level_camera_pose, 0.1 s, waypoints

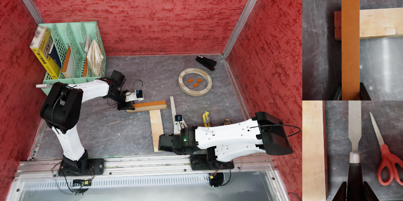R 136 780 277, 3 87 49, 100 -6 5, 22. L -91 797 463, 54 84 2, 5 -1 -100, 22. Camera 848, 1 85 53, 100 -1 0
R534695319503587549600494505022 L477699366554584502505499400022

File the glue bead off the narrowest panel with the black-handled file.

R534694320500586551600497505000 L477699366554584503507499400000
